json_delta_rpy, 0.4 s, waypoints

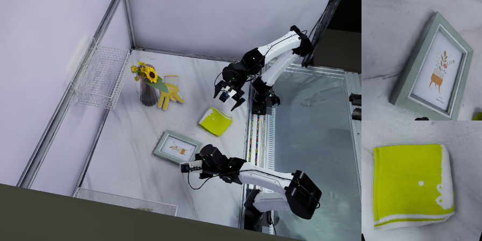R 185 -156 123, 35 33 -88, 87 -46 17, 94. L 280 172 105, 64 -33 -69, 19 -80 56, 0. Camera 232 718 1264, 10 -54 -84, -98 -18 0

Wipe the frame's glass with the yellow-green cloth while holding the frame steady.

{"right": {"position": {"x": -7.8, "y": 4.8, "z": 5.2}, "rotation": {"roll": -1.4, "pitch": 1.8, "yaw": 1.2}}, "left": {"position": {"x": -0.7, "y": -9.5, "z": 13.9}, "rotation": {"roll": -2.7, "pitch": -0.3, "yaw": -0.2}}}
